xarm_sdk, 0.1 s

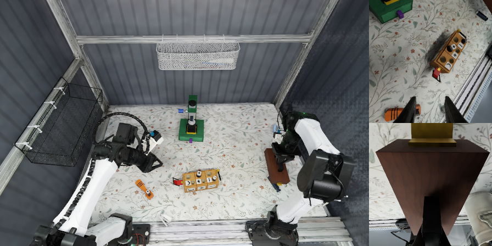R 248 -381 135, -22 2 -98, -10 -99 0, 14. L 222 165 216, 21 -58 -79, -70 -65 29, 35. Camera -122 54 880, 63 -1 -77, -2 -100 -1
right.set_servo_cartesian([247.5, -381.1, 134.6, 179.7, 12.5, -5.9])
right.set_gripper_position(128)
left.set_servo_cartesian([221.6, 164.8, 215.7, 159.6, -33.1, -35.8])
left.set_gripper_position(324)

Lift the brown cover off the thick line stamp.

right.set_servo_cartesian([275.8, -369.5, 144.5, 180.5, 12.4, -20.8])
right.set_gripper_position(0)
left.set_servo_cartesian([221.4, 164.8, 215.6, 159.6, -33.1, -35.8])
left.set_gripper_position(327)
